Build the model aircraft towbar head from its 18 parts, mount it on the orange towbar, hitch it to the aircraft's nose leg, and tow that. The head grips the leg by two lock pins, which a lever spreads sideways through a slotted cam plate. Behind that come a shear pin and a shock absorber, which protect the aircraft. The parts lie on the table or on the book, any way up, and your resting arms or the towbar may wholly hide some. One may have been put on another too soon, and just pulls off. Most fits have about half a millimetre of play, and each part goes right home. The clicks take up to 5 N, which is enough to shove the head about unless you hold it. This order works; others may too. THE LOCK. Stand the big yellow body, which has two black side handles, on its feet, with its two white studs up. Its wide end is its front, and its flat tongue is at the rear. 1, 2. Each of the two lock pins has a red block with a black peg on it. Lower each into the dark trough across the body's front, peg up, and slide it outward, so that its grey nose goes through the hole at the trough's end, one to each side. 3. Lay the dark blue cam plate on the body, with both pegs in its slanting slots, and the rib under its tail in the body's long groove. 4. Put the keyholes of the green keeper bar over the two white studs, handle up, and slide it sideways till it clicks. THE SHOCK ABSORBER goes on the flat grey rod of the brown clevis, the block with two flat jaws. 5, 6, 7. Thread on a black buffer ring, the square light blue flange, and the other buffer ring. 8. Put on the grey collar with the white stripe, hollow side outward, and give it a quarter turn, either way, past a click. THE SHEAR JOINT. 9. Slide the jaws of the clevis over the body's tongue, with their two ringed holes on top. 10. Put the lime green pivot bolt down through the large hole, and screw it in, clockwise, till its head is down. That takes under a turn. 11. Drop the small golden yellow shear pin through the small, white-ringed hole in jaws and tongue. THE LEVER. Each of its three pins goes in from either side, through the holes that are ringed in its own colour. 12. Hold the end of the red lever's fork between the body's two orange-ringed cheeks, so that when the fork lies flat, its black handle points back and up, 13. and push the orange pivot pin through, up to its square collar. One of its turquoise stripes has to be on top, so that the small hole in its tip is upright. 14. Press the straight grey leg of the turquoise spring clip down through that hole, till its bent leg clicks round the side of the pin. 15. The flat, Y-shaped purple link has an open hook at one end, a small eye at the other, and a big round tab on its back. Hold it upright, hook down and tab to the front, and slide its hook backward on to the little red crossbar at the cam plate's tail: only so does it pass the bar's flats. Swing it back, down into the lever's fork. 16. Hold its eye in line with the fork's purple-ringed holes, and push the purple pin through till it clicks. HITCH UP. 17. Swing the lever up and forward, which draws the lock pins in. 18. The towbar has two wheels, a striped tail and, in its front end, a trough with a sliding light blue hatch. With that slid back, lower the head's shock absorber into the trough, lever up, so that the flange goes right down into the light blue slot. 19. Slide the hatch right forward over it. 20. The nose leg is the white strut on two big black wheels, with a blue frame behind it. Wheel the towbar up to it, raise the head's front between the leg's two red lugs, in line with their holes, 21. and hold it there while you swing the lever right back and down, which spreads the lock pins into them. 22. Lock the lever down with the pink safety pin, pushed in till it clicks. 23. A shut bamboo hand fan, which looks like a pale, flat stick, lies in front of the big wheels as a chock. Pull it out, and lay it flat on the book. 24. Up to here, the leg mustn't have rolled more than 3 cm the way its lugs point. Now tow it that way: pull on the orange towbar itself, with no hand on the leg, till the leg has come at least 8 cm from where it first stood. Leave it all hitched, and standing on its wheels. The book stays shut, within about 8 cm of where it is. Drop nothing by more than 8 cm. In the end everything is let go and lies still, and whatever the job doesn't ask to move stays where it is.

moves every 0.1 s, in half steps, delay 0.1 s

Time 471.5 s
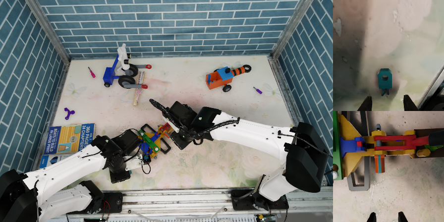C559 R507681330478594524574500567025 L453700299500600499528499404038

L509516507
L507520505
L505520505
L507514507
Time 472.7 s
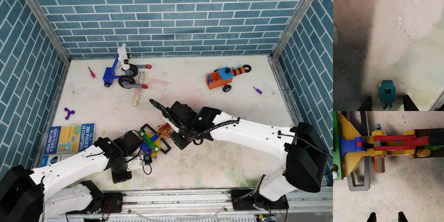C559 R507681330478594524574500567025 L454703300500600500528500404038

hold
L500500498500500500468
L500500498498500500468
L500500498498500500484
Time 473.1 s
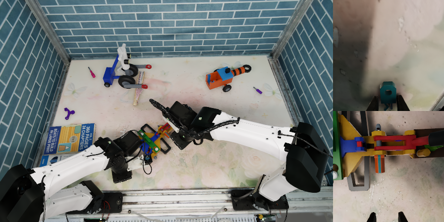C559 R507681330478594524574500567025 L454703300501600500528500404015

L500498498500500500492
L500498498500500500492
L500498498500500500492
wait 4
R505502509495496507510
R512504518492490513510
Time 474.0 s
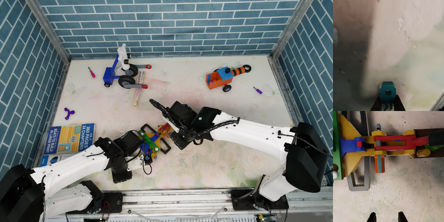C559 R508682330478595523573500568032 L454703300500600500528500404015

R516502529490482525506
R516490543491476537500
R508474544497468548500 L515480508499500496490
R500464540502462555500 L526458516499500490490
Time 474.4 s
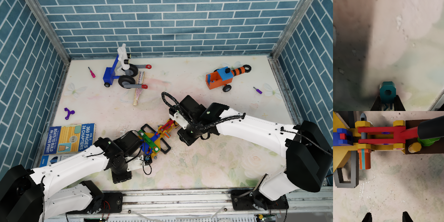C559 R514684335469594515570511570035 L454703300500600499528499404015

R496460532509462554500 L552446530499502482490
R492458527513464550500 L569446538499506476490
R490456525516466547500 L575454539496508473490
R494452525520468545500 L577464539496510471490
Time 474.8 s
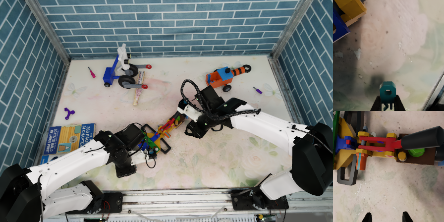C559 R517681340448584511556524579035 L464694305511599499525496403015

R500450526522470545500 L583466544497510467490
R503452523522472542500 L577470543498508469490
R505448521526474542500 L582468550500510468490
R507446521530474543500 L585466554503510466490
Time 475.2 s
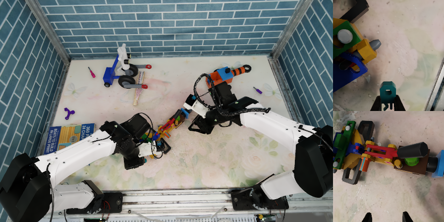C559 R520678343436576511546527585035 L473691309522598496521491403015

R508448517529476538500 L578470551504510468490
R510446518531478537500 L579468556505510466490
R512446516533478537500 L583466558505512464490
R514448512533478535500 L584464560505512462490
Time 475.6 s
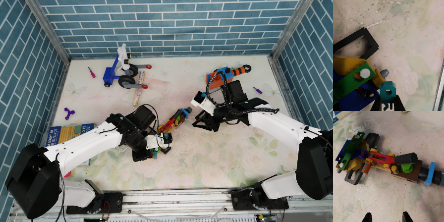C559 R524674346424563514535523591035 L484687316535593494515488402015

R516446512536480533500 L588460563508512461490
R515444510536480533500 L588458565508514461490
R519444509538482534500 L590456567508514459490
R511452506531484527500 L569466554507512467490
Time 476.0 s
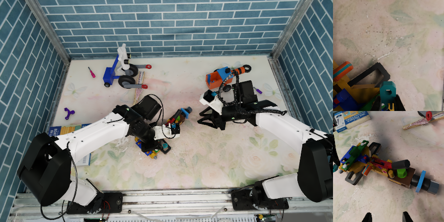C559 R529670347416552517529515595035 L495682324549587493508488401015

R514452502531484525500 L567466554509512467490
R516450502535484525500 L571462556509514465490
R524450501537486527500 L579456568512516461490
R522452499535488525500 L582454574514518458490
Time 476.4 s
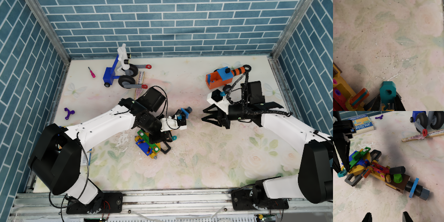C559 R532667348412543520524506597035 L504678330559580492501489401015

R518454499533488523500 L582452574514520456490
R514456498529488520500 L575454567514518458490
R508464499524490517500 L570456562514518460490
R503470496516490512500 L559460555513518462490
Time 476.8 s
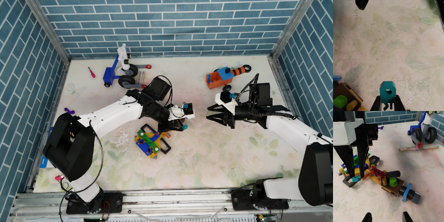C559 R535664348409536521522498598035 L514674338570570490492493401016

R499476496513492510500 L553462552513516465490
R500478498511494510500 L544468549512514469490
R500478498509496509500 L537470541512512473490
R500480498509496507500 L531474537512510475490
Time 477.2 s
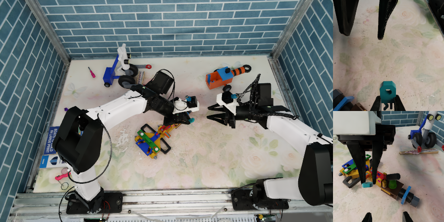C559 R534663348408533520520496598035 L520671343577563488486497401016

R502482498507496507500 L526478534511508479490
R502488498503498505500 L524478534511508479490
R500494500 L523480536511508481490
L521480535511508481490
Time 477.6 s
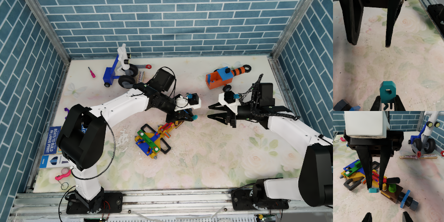C559 R535661348407531520519494598035 L522669345580559486483500401016

L522482533509506481490
L516484529508506485490
L513486524508504487490
L509488523508502489490
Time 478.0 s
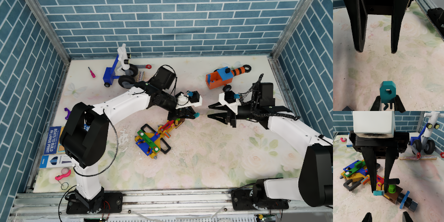C559 R535661348407530520519493598035 L524669346581557486482502402016

L507490521505502491490
L505490521505502491490
L505490521505502491490
L506494517505502493490
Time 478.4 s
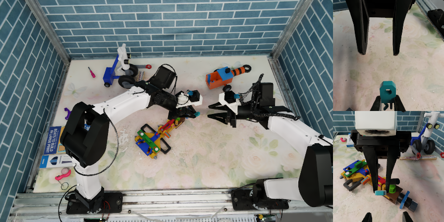C559 R535661348407530520519493598035 L524668348582555486482503402016

L505496511505502495490
L505496505
hold
hold
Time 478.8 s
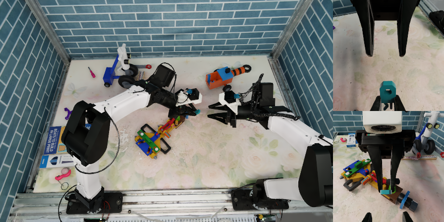C559 R535661348407530520519494598035 L525667349584553486481505402016

hold
L498504500
hold
L498504500
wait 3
R486504502
R473506502
R471506504500502500500
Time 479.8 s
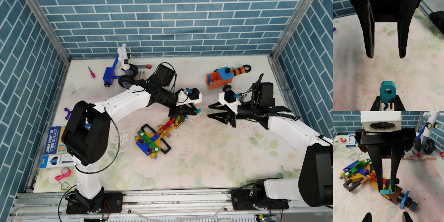C559 R533661348407531520519494598035 L525667349584553486481506402016

R471506506
R476504511
R480502511
R482504512
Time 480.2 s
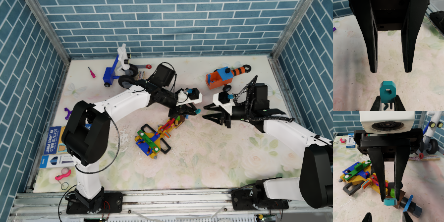C559 R529662348407531520519494598035 L525667349584553486481506402016

R484508510
R485512508
R483514508
R481516509
